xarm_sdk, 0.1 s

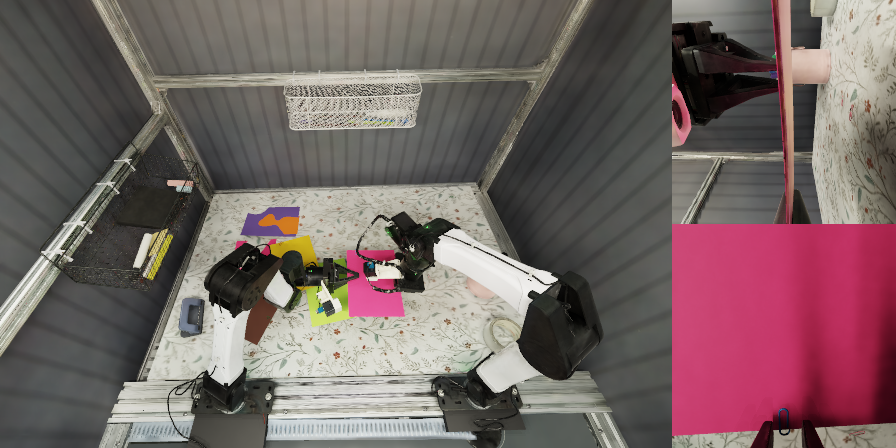R 245 -136 123, 0 14 -99, 100 -7 0, 18. L 287 -13 106, 0 -100 -1, -1 1 -100, 0. Camera -79 23 821, 62 2 -79, -1 -100 -3
right.set_servo_cartesian([244.5, -135.6, 122.7, -179.7, -8.0, 86.0])
right.set_gripper_position(167)
left.set_servo_cartesian([287.2, -12.8, 105.9, -90.6, -0.8, 179.7])
left.set_gripper_position(5)

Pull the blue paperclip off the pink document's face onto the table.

right.set_servo_cartesian([245.4, -136.7, 116.1, -179.9, -8.1, 86.1])
right.set_gripper_position(170)
left.set_servo_cartesian([287.2, -12.8, 105.6, -90.6, -0.9, 179.7])
left.set_gripper_position(0)
